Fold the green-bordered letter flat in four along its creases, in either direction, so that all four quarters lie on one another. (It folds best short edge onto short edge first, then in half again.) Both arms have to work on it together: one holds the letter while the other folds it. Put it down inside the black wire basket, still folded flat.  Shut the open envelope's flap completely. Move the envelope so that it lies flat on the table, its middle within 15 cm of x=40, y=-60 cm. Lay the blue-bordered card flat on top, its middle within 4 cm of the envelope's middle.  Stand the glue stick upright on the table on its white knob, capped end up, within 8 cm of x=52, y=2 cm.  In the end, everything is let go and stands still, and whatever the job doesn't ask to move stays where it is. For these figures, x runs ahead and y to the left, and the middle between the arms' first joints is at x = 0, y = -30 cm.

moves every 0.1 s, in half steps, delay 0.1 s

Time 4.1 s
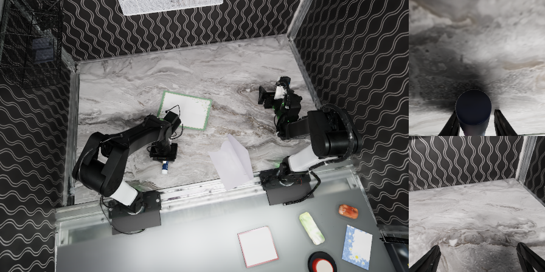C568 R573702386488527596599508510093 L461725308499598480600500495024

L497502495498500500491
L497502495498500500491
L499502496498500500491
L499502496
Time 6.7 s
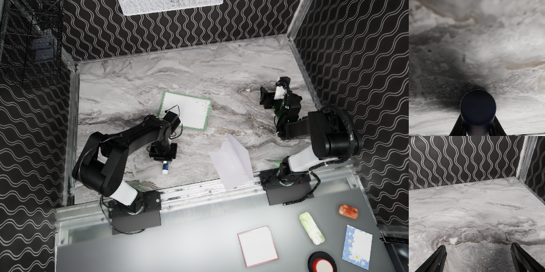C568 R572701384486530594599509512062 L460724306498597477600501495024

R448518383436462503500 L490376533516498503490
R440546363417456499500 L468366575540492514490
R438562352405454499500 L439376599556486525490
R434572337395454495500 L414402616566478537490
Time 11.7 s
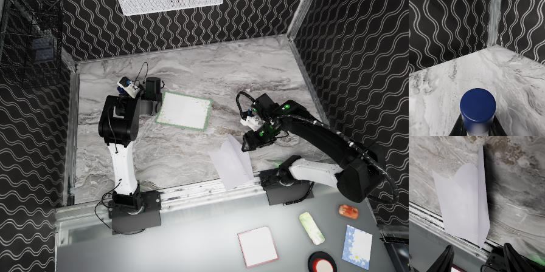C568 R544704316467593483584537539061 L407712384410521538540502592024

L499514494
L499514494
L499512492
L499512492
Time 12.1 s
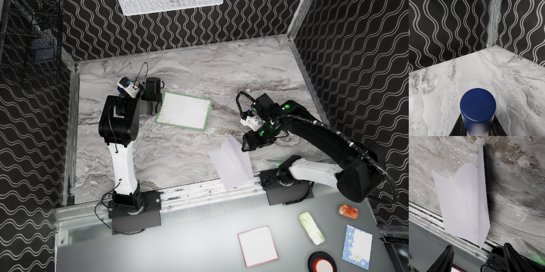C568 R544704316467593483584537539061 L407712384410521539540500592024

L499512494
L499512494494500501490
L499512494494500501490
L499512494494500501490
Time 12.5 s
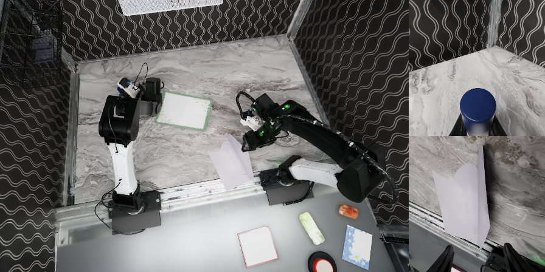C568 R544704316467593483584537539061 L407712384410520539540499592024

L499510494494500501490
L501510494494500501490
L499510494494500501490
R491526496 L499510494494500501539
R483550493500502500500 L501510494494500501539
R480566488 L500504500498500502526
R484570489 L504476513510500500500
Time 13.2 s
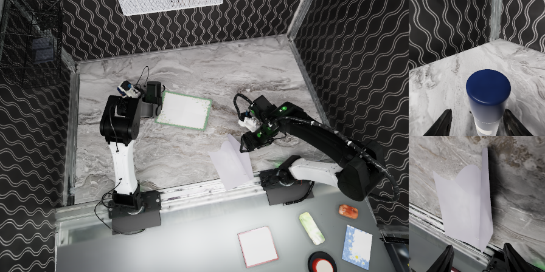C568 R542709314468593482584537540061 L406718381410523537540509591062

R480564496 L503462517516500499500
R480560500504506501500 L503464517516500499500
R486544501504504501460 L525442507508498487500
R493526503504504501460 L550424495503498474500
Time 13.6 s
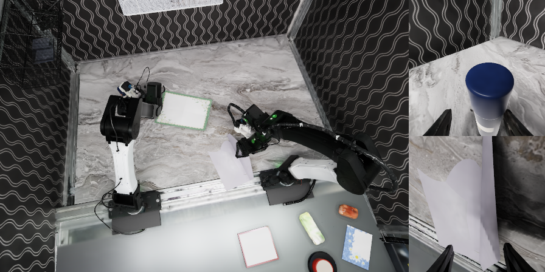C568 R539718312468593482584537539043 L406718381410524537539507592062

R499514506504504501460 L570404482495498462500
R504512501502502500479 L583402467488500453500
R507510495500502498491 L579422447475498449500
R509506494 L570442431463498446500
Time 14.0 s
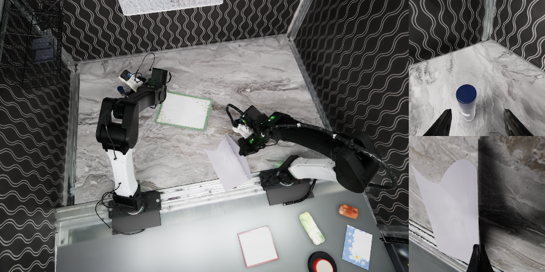C568 R538718314466593484584538539001 L419699384417540540541495591062

R509504494 L558458429460496452500
R509500496 L552462428461496456500
R509502496 L540468436468496466500
R509502494 L531472445474498473500
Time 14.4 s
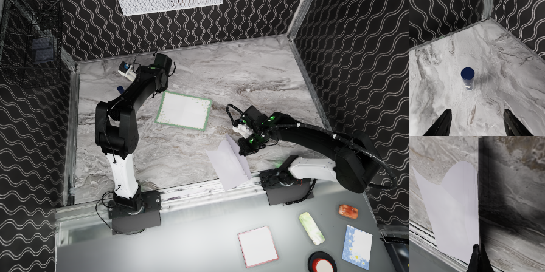C568 R538718314466593484584537538001 L427692379429562533540497592062

R509502494 L519480455481498484500
R509502494 L510484465485498491500
R509502494 L507484475493498495500
R509502494 L505484483
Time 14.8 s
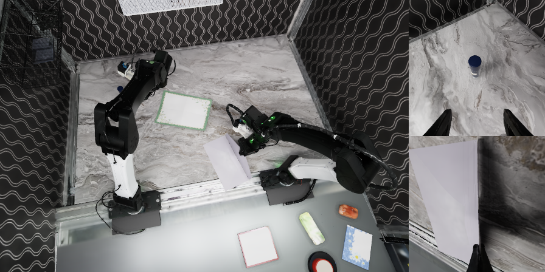C568 R538717314466593485584537539001 L429692376433569528539501592062

R507504493 L505484485
R507504495 L503484486
R503502496 L502484490
L501484494
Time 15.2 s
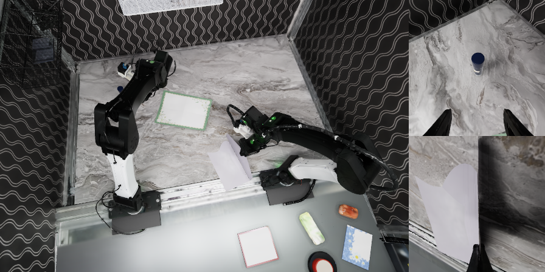C568 R539718313467593484585537538001 L430691374433570526539502592062

L500488498
L500496500
hold
hold
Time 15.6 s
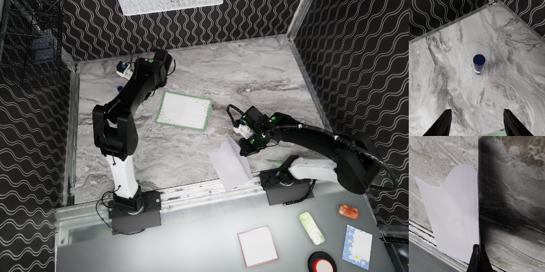C568 R539718313467593484585537538001 L430689374434570527539501592062

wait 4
R497476495
R493448495
R479404490
R468368486
R472364495496502501500
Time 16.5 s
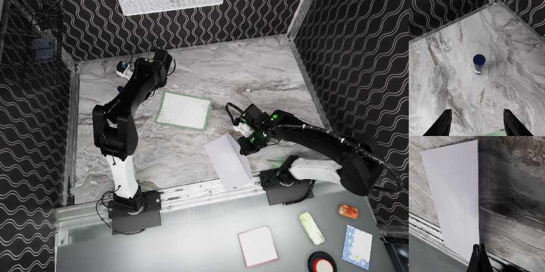C568 R536707313467593485584536540001 L430689374434570527539501592062

R482374507496508499500
R517420554494522497500
R543460595495530495500
R562488627495534495500
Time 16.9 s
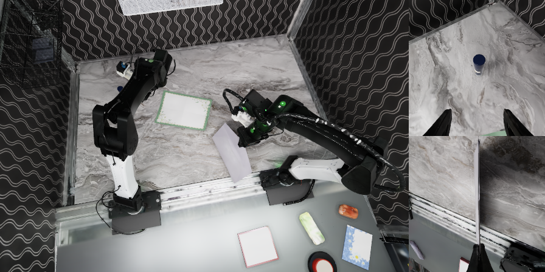C568 R537692319466593487588536530001 L430689374434570527539501592062

R561490635498528500500
R553484642505522505500
R550482646509520508500
R550484649508520510500
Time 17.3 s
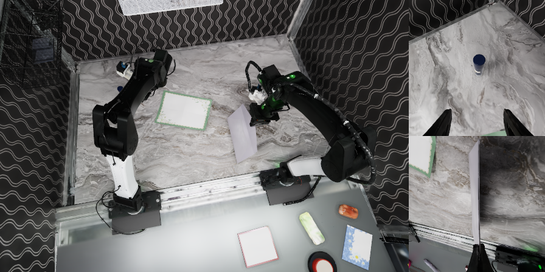C568 R548692341468594491594533509001 L430689374434570527539501592062

R549486651508522510500
R544488636508520510500
R537488619509518508500
R526486592509514508500
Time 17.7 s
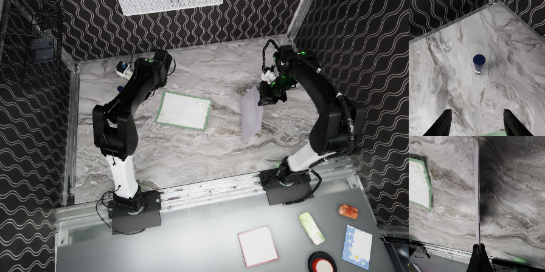C568 R557692362466594497594534495001 L430689374434570527539501592062

R519486575509510508500
R507488548507506507500
R502488531505502507500
R496490522505500507500
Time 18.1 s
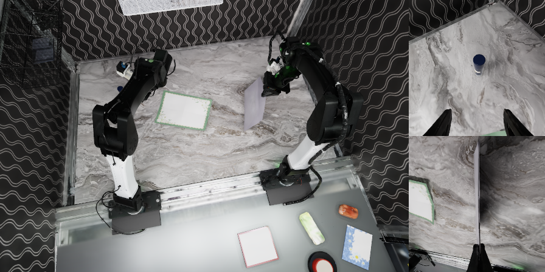C568 R560692369466594499594534491001 L430689374434570527539501592062

R496490520505500507500
R496490520505500507500
R496490520505500505500
R499492518505500505500
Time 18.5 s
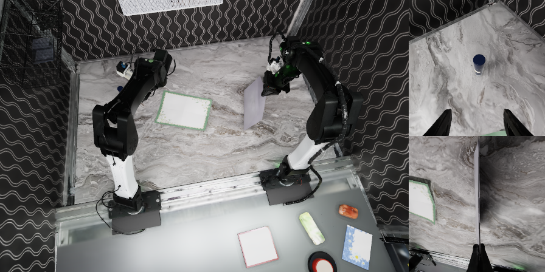C568 R560691370465594500593535491001 L430689374434570527539501592062

R498496512
R499498506
R499498506
R499498506
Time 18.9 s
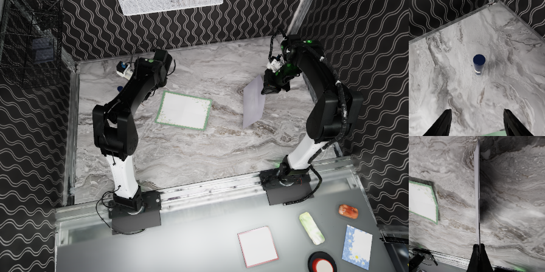C568 R559691371463593500593537492001 L430689374434570527539501592062

R501500504
R501500504
hold
hold
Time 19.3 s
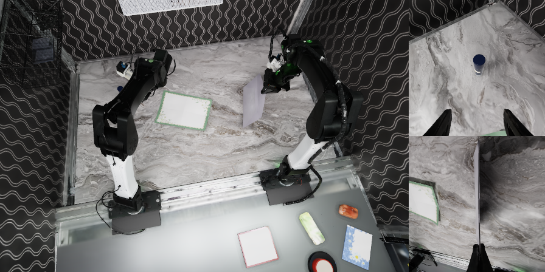C568 R559691371463593501593537492001 L430689374434570527539501592062

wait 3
R506524499
R513546498
R532576494
R548596491
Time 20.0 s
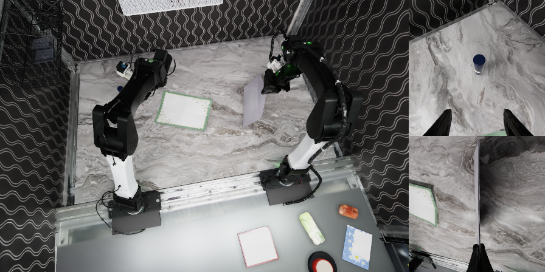C568 R562695371463593502593537492001 L430689374434570527539501592062

R550598495
R543594498
R524582500503494484500
R512574502501494470500
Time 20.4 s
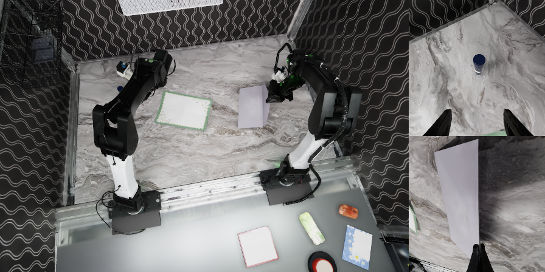C568 R570710370464593500593536489001 L430690374434570527539501592062

R502558502499494449500
R496548499496498434500
R499536496494502424500
R507524497495508418500
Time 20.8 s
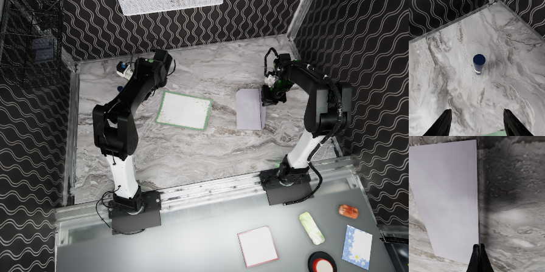C568 R566717371487599499599513497001 L430690374434570527539501592062

R513514498496510414500
R515516495494512411500
R518516491494512420500
R523516488495512426500
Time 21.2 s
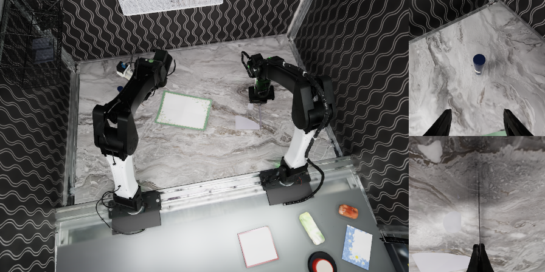C568 R562717372524597498597476498001 L430690374434570527539501592062

R525516486497512440500
R527516487497510451500
R529514487498510465500
R531514485498510475500
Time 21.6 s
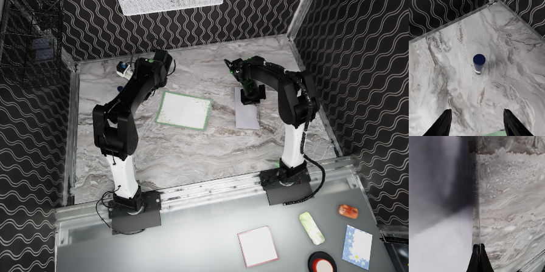C568 R561718372542591497591458497001 L430690374434570527539501592062

R531514485498508479500
R529514487497506481500
R528514489497506481500
R527514489497506483500
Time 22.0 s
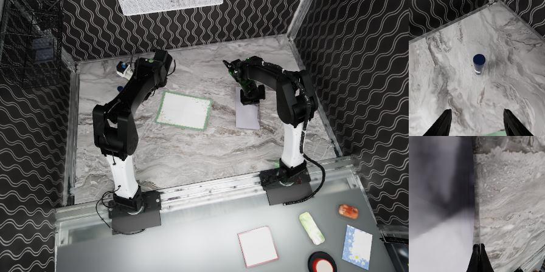C568 R561718372543590497590456495001 L430690374434570527539501592062

R527514489497504483500
R527514489497504483500
R512508490500504502540
R496504491500504520540
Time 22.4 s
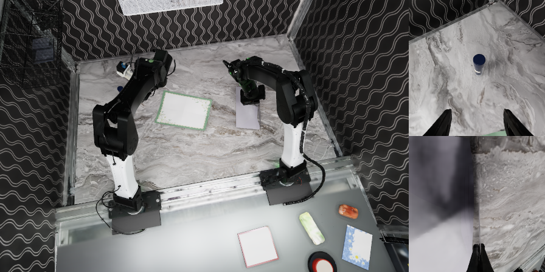C568 R561718372543590497590457495014 L430690374434570527539501592062

R481502490501504539540
R465490493504502554525
R454484498509500563518
R449486499508498567506
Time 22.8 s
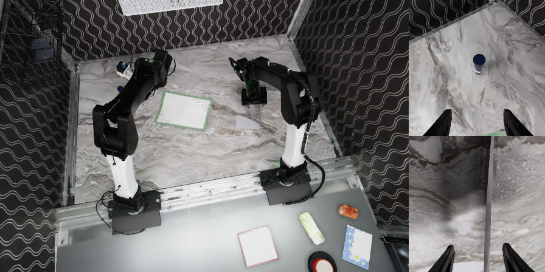C568 R558720372521598496597478491064 L430690374434570527539501592062

R450496497506496564500
R452502495507496562500
R460504497507496550500
R467502500507496538500
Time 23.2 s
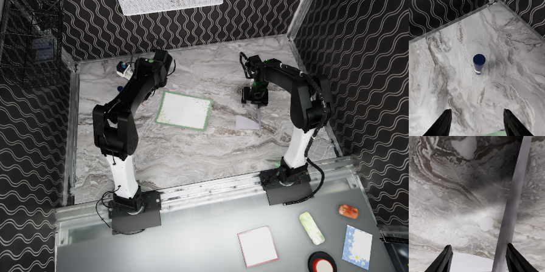C568 R553721371492600497599508490064 L430690374434570527539501592062

R475504502508496524500
R484510499506498513500
R492516497505498505500
R499522496
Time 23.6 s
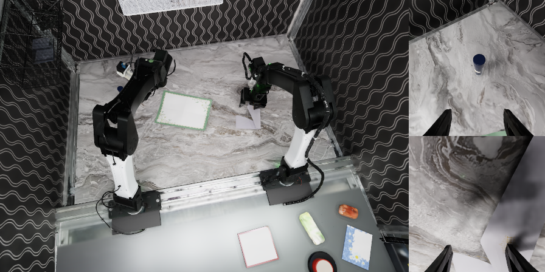C568 R550723372483598498598517492064 L430690374434570527539501592062

R499522496
R499522496
R499522496
R499522496
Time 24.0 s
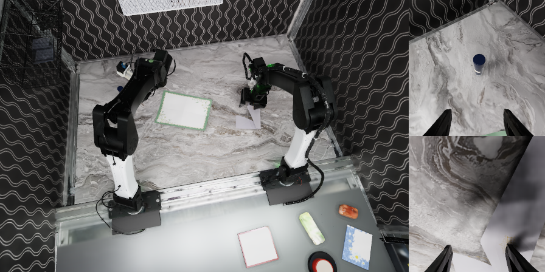C568 R550723372482598499598518492064 L430690374434570527539501592062

R499520496
R499520496
R499520496
R499520496
R499500496 L508508499487512495500
R499480496 L516516499475522491500
R489452494502500502460 L529530499461540483500
R481424492504502503460 L540538501448554474500
R440418485512510514460 L546542502445564468500
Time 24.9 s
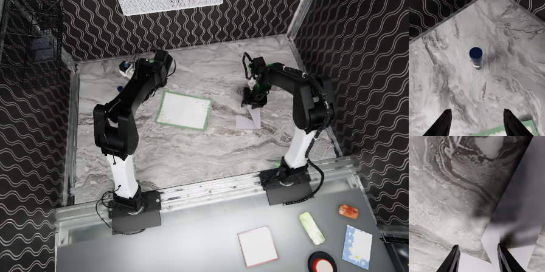C568 R549720373481598499598518492025 L433694373440576525552513585062

R401424474518518526475 L548540503443570465500
R367448461515522537486 L551538501448576462500
R353474461514526545500 L557536502452582461500
R351492471509530550500 L559536501459586458500
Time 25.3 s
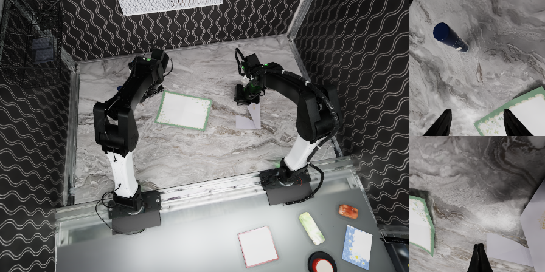C568 R532712367468594508594533490000 L438701373460590518578523558062

R347494480508530556500 L560534505466588455500
R361494493506526554500 L562534507472590452500
R374494501507522552500 L562536507478590451500
R403496509504518543500 L559532509488582453500
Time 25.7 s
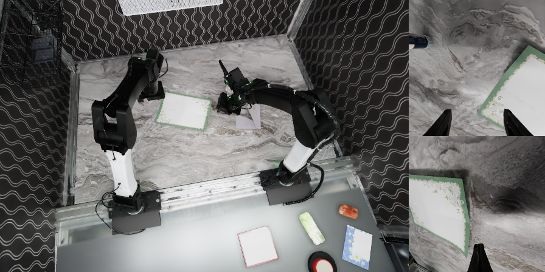C568 R511714362449585512583552482000 L444708372484598511597514518062

R424506506502514533500 L555526508494574456500
R452504505502510523500 L548520507499560463500
R471498505503508515500 L541514508500548469500
R483494505504506511500 L531508508502532478500
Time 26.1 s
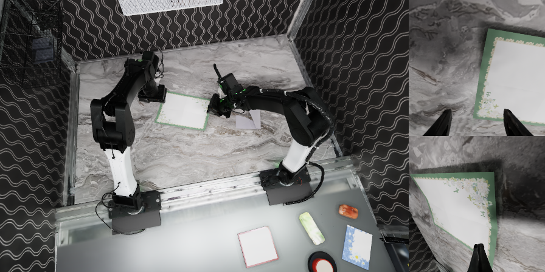C568 R503715363440579515575562477000 L448712372502600508599499488062

R489496502503504507500 L523502508503518482500
R492498499 L517498507503510486500
R494500497 L515496507502506488500
R496500497 L513496506502504490500
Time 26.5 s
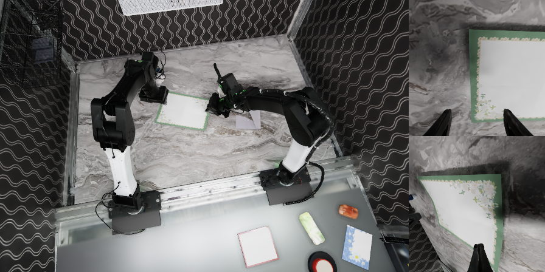C568 R502715363439577516574563476000 L450713372506599508598495481062

R496500497 L511496506502502490500
L509496508503500492500
R498496502 L507496507503500494500
R500496502 L505496505
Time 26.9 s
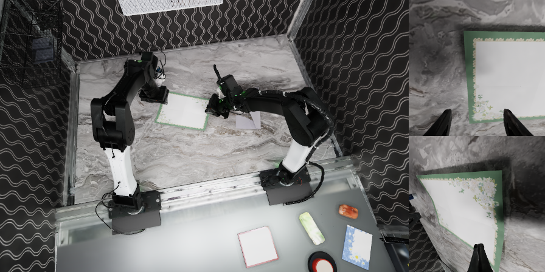C568 R502715363438577516573564476000 L451713372510599508598492480062

R502496502 L502496502
L502496502
L500496502
hold
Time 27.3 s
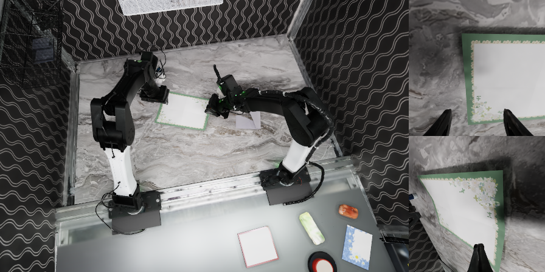C568 R502715363438577516573564476000 L452712373511599509598491480062

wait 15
R496528499495502495500 L500526502492502501500
R492554499489504492500 L501554504486504501500
R492566499486504489500 L502568502481504503500
R492574499484504489500 L500574490479504502500
R494560501487504492500 L498554487484502501500
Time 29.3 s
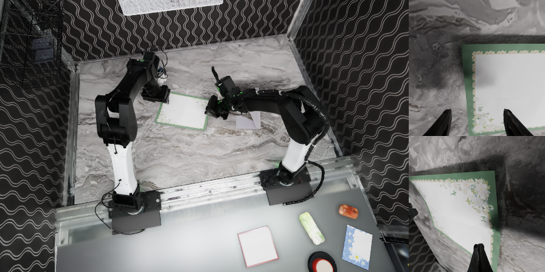C568 R502721362442580513576560474000 L452720375510599504597491479062

R495544503491504494500 L500534490489502502500
R493538503493504495500 L499526494492502501500
R494538501493502495500 L499528492492502501500
R496534499492502497500 L500526490490502500500
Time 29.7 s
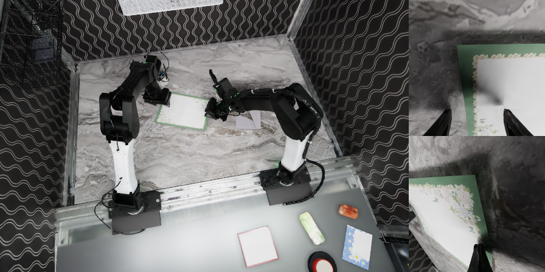C568 R502725363444582512577557472000 L452723375510600501597491479062

R496530499494502497500 L500522490492502501500
R498528498494502497500 L500516490494500501500
R498528498494502497500 L500512490494500501500
R498528498494502497500 L500512490494500501500
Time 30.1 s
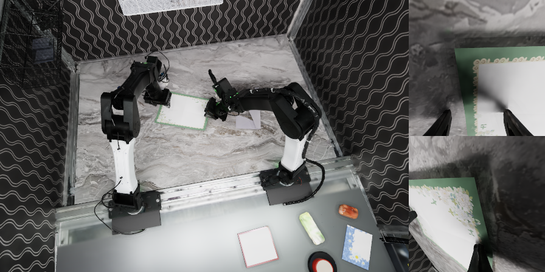C568 R501725363444582512577557472000 L452725375510600500597491479062

R498528498494502497500 L500512490494500501500
R499528496494502497500 L500512490494500501500
R503528492492502497500 L500512490
R506526489493502495500 L500512490
R508526487493502495500 L500512490
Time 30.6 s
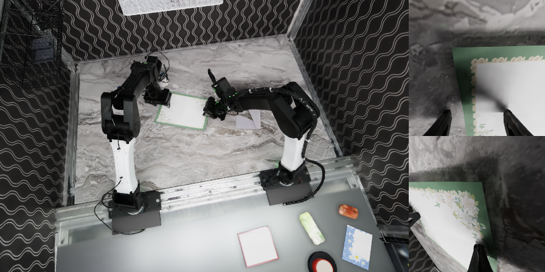C568 R500725364442581512576559471000 L452725375510600500597491479062

R510526488493500493500 L500512490
R510526488493500493500 L498510489
R510526488493500493500 L498510489
R510526488493500493500 L515508486
R510526488493500493500 L532504483
R510526488493500493500 L540504481
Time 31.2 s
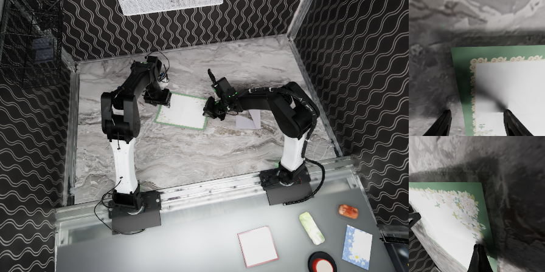C568 R500725364442581512576559471000 L452725375509600500597491479062

R511526486493500493500 L553504479
R511526486493500493500 L546504482
R511526486493500493500 L533504486497498495500
R511526486493500493500 L527490487498498491500
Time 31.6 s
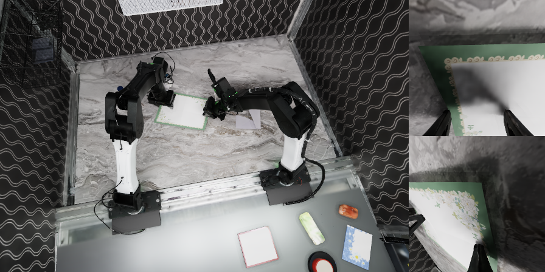C568 R500725364442581512576559471000 L455725374505600499598494479062

R511526486493500493500 L527480487498500491500
R510526488493500493500 L531462485496500491500
R511526486493500493500 L533444486496500491500
R511526486493500493500 L541428487498500491500
